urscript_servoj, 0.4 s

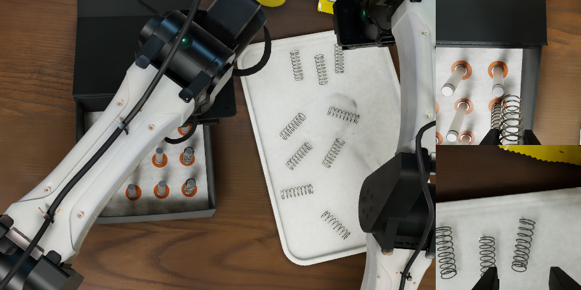R joints -5 146 142 -74 -3 -12, 538 -291 87, 21 1 -98, 13 -99 1, 29. L joints -38 135 136 -83 0 -42, 392 -44 143, 12 -8 -99, 9 -99 9, 14. Camera 158 1 872, 24 -10 -96, 0 -99 11
servoj([-0.0797, 2.5458, 2.4742, -1.2916, -0.0456, -0.2078]) # right
rq_move(172) # right
servoj([-0.6555, 2.3570, 2.3736, -1.4446, 0.0041, -0.7398]) # left
rq_move(216) # left

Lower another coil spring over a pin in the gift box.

servoj([-0.0797, 2.5684, 2.4462, -1.2788, -0.0094, -0.2088]) # right
rq_move(171) # right
servoj([-0.6555, 2.3571, 2.3770, -1.4446, 0.0041, -0.7388]) # left
rq_move(255) # left
